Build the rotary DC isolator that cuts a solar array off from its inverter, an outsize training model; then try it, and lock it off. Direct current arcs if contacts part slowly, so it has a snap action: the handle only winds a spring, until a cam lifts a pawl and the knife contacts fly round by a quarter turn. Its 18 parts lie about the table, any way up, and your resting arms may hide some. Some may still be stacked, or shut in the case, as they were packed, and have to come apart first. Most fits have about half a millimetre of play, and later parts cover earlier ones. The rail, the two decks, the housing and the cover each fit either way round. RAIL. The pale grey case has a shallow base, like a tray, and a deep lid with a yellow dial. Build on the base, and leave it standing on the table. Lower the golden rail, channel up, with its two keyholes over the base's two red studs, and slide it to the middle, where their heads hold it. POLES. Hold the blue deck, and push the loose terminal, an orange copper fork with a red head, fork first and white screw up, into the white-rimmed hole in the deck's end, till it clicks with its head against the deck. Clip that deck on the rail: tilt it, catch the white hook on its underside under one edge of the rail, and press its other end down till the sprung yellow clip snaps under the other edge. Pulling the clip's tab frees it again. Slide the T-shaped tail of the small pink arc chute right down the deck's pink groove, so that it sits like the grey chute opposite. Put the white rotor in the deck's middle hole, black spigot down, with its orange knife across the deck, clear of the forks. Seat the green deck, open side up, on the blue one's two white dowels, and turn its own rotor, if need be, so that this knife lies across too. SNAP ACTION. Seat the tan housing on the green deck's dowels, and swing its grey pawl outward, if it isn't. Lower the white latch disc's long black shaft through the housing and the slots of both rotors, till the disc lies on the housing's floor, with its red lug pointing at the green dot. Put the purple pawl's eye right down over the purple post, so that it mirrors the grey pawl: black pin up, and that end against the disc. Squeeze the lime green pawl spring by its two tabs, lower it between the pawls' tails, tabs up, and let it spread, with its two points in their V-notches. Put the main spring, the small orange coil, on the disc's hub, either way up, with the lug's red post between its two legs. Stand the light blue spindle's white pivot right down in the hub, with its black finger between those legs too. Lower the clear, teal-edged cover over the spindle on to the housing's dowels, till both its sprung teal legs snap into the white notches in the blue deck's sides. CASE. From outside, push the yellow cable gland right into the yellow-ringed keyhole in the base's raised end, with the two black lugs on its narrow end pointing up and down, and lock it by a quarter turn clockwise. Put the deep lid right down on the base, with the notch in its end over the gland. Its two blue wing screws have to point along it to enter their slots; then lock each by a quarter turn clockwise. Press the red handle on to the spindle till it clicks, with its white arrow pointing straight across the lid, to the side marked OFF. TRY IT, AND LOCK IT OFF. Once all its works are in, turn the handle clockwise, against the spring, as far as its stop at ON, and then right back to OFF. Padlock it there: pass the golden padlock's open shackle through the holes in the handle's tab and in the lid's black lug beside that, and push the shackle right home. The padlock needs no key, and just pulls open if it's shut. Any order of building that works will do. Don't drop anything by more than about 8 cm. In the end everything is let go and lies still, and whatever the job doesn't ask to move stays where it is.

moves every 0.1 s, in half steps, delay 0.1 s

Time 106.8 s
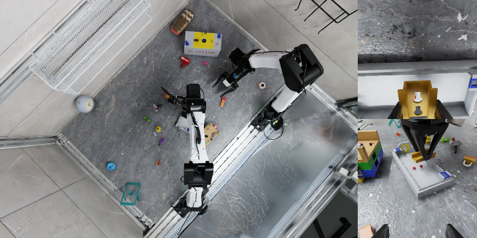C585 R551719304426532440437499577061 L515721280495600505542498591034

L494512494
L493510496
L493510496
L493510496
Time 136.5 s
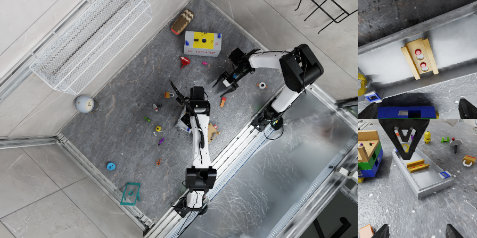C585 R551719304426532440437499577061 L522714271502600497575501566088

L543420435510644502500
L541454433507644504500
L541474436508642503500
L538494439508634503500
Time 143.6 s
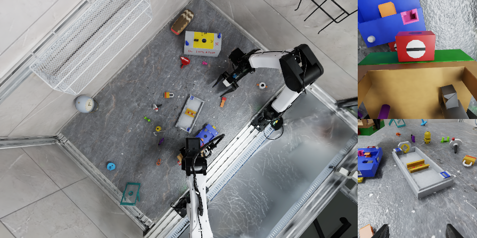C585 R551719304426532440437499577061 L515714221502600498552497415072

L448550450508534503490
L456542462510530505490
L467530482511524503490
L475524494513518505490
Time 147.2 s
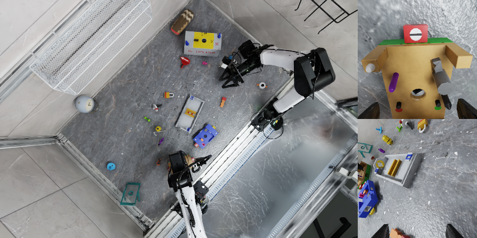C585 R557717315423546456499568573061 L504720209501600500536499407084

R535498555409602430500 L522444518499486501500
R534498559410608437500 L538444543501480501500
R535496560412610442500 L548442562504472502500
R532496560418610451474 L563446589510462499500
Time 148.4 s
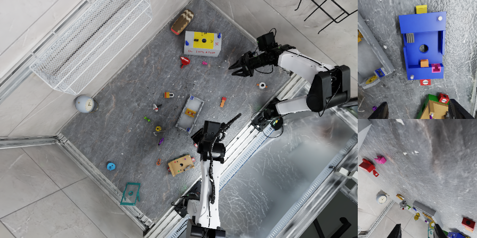C585 R568714330426566489557554438035 L529702244501600508567506426055

R502496520511508497500 L520492544511478495487
R502496520513504499500 L531494556513474493493
R502496520514504498500 L543494569514472492500
R501496518513502499500 L565498601516464488500
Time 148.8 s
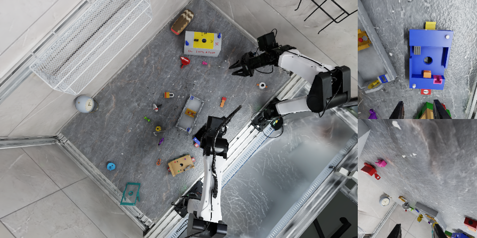C585 R568714331426567491555553435035 L533702249501599510574506433032

R501496513510502499500 L580502622519458485500
R501500507 L590514638520454481500
L594524640522454479500
L586538625517458481500
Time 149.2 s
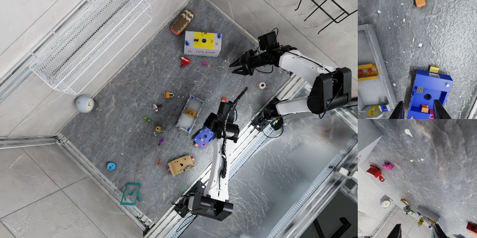C585 R568714333426567495555556438035 L544705266503599516585506447032

L576548612515464481500
L564552591512472483500
L554554578510478485500
L545540562510484488500
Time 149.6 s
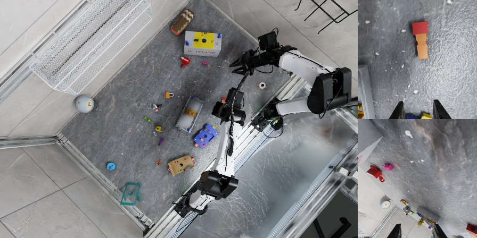C585 R568714333426567496555556438035 L554715280505598519592503461032

L540526553512488489500
L530506540510492490500
L522494532512494492500
L518490525512496492500
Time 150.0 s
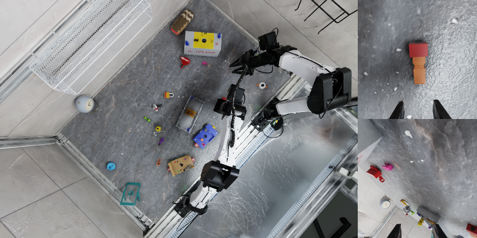C585 R568714333426567496555556438035 L558721285506598520594501466032

L515492519510498493500
L514492517509498495500
L512492516507500493500
L512494513506500494500
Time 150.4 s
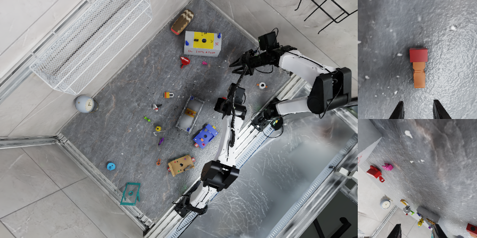C585 R568714333426567496555556438035 L559721286507597522595501467032

L510494510504500496500
L507496507
L504496504
L501496504
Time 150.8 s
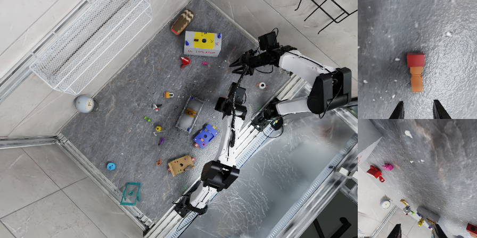C585 R568714333426567496555556438035 L560720287509597523595499467032

L500498503
hold
hold
hold
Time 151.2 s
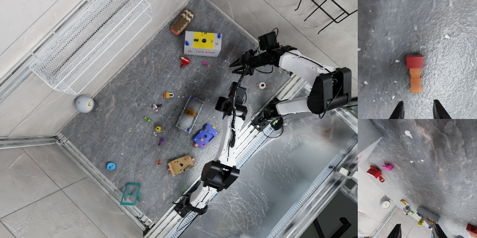C585 R568714333426567496555556438035 L560720288509597524595499467032

L497518506503500500500
L495532513504498499500
L495544513
L493552507
L494544503
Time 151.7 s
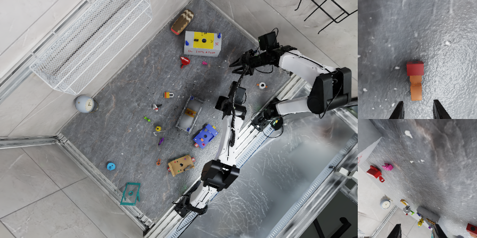C585 R568714333426567496555556438035 L561722290510596527595499467032

L496540501
L496536501
L494536500
L494538497
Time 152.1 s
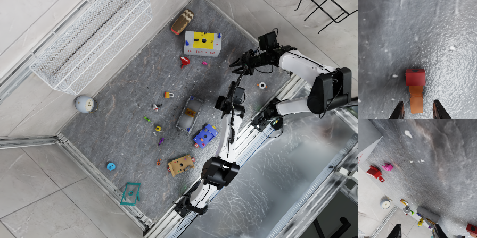C585 R568714333426567496555556438035 L561726291510596528595499467032

L494538494
L494538494
L493536493
L493530493
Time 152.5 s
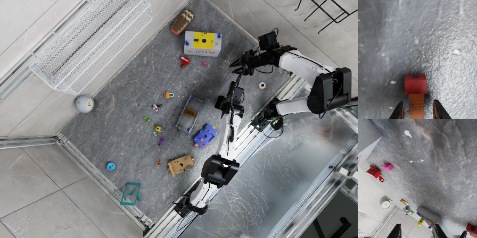C585 R568714333426567496555556438035 L561729292510596528595499467032

L492524491
L492520491
L492520491
L492520491
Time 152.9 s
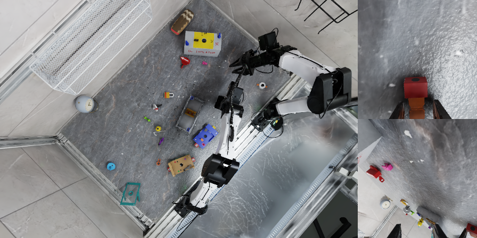C585 R568714333426567496555556438035 L562730292510596528595499467032

L492518491
L493512493
L494506497
L494506497
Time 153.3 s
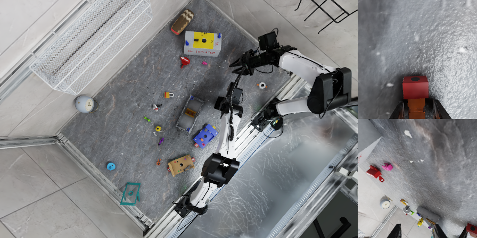C585 R568714333426567496555556438035 L561731291510596527595499467032

L494506497
L494506497
L494506497
L494506497
L496506496
L494506497
L494506497
L494506497
L494506497499500501469
L494506497499500501469
L502506493497500500486
L502506493497500503486
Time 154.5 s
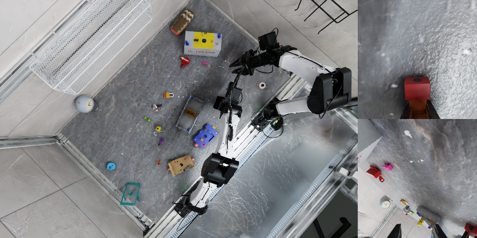C585 R568714333426567496555556438035 L560731292510596527595499468015

L502506493497500503486
L500506492
L502506493
L499506493
L499506493
L497506494
L497506494
L497506494
L497506494
L497506494
L496506493
L497506494
L497506494
L497506494
L500480506504502499490
L505456517510504496490
L506434530529512492490
L507410543548520490490
R494488464489484505500 L495386532572532489490
R486478427480470511500 L482360525591542491490
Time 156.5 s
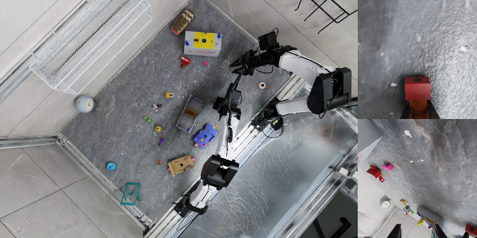C585 R568714333426567495555556438035 L560731291512594533593501463015

R474460397474454519500 L467334520610546497490
R463440389475446526500 L465310536627548501490
R452426380476440533500 L469300543637548508490
R451422373475440538500 L472298540640546514490
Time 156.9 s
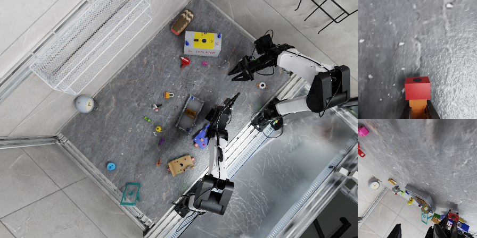C585 R565710319425560472563553443035 L551727280520581556584515448015

R455428374475446538500 L476316536627538518490
R461432380475452535500 L481330532614530519490
R466440397478464529500 L489344535596522517490
R470446413480470525500 L495354535580518512490
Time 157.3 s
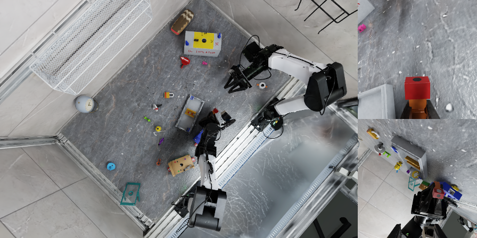C585 R559702301429543445569558456035 L544721277525557578572543445015

R478456436483480519500 L502360540566512506490
R486464450485486514500 L506368538555510500490
R492474471488492508500 L507378537547506497490
R496482482493496504500 L509388533541506497490
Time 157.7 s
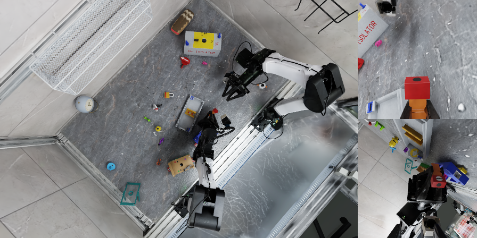C585 R555698291432533434568561460035 L543717277527546585567554449015

R497486489494498503500 L506394530537504495490
R499488490 L506396530535504497490
R499490490 L506406527531504495490
R499490490 L505428523524502496490
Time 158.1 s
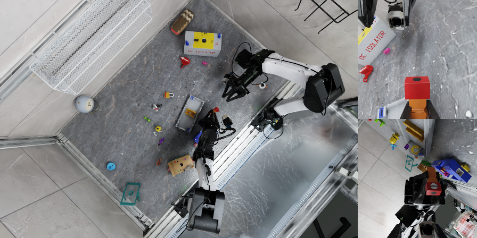C585 R555697290432531433568562460035 L544711279528539588566558453015

R500490492 L504456518516502496490
R500492494 L501478510507500499490
R500494497 L500492506
R500496500
